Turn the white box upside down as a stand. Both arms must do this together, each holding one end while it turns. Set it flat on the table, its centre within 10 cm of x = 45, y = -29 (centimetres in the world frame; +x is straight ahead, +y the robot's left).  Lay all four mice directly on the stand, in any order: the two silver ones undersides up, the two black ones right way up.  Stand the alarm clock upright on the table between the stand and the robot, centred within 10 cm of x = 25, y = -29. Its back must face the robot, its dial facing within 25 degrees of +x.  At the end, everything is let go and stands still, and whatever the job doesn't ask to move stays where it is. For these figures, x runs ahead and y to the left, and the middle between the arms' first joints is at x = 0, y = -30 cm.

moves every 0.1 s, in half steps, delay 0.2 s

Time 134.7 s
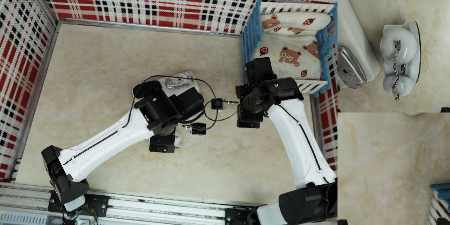C570 R569690318497598517501483598076 L504684300499599512492511401086

L508498498
L507496500
L504498501
L504498501
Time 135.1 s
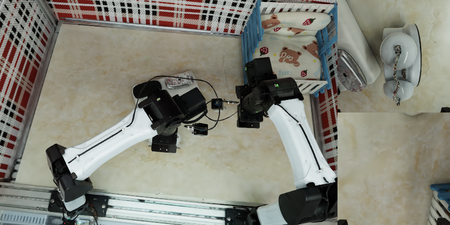C570 R569690318497598517501483598076 L505685300499599511491511401086

hold
hold
hold
hold
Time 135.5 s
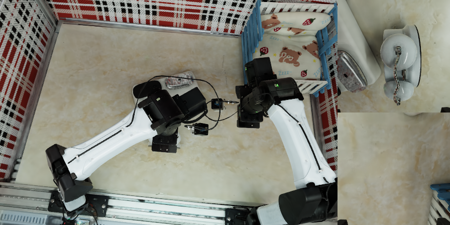C570 R569690318497598517501483598076 L506685300500599511491511401086

hold
hold
hold
hold
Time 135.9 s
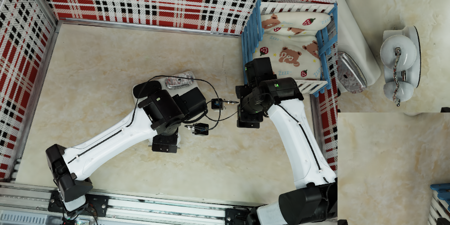C570 R569690318497598517501483598076 L506685300500599511491511401086

hold
hold
hold
hold
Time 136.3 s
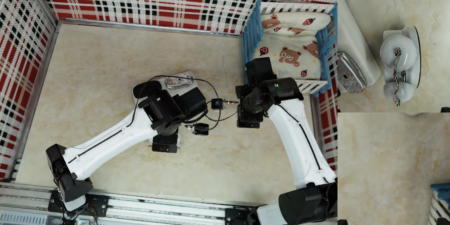C570 R569690318497598517501483598076 L506685300500599511491511401086

hold
hold
hold
hold
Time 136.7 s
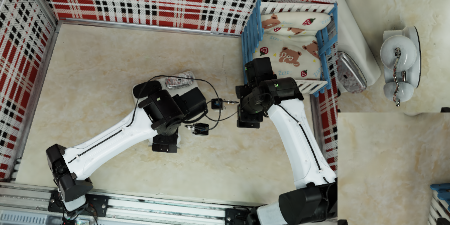C570 R569690318497598517501483598076 L506685300500599511491511401086

done
